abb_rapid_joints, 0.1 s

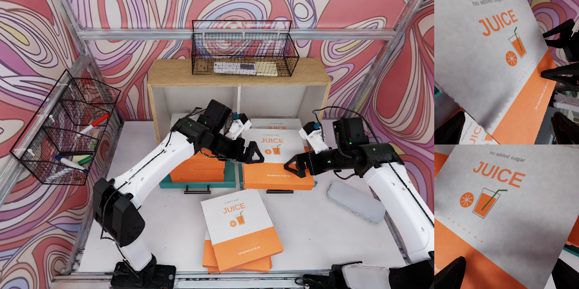R joints 12 76 78 -59 -25 -8, 302 -172 253, 40 51 -76, 50 -82 -29, 92. L joints -34 96 97 -53 35 -20, 297 -12 274, 10 -76 -65, -48 -61 63, 93. Camera -140 57 870, 63 4 -78, 6 -100 0
T_ROB_R: MoveAbsJ [11.7,75.8,77.7,-59.5,-25.4,-7.6], vmax, fine, tool0;
T_ROB_R: g_MoveTo 92.4;
T_ROB_L: MoveAbsJ [-34.3,96.0,96.5,-52.7,34.9,-19.8], vmax, fine, tool0;
T_ROB_L: g_MoveTo 92.7;

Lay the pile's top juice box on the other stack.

T_ROB_R: MoveAbsJ [7.7,82.6,84.0,-61.4,-39.6,-16.9], vmax, fine, tool0;
T_ROB_R: g_MoveTo 92.1;
T_ROB_L: MoveAbsJ [-36.0,102.7,104.7,-46.5,36.7,-21.3], vmax, fine, tool0;
T_ROB_L: g_MoveTo 92.0;
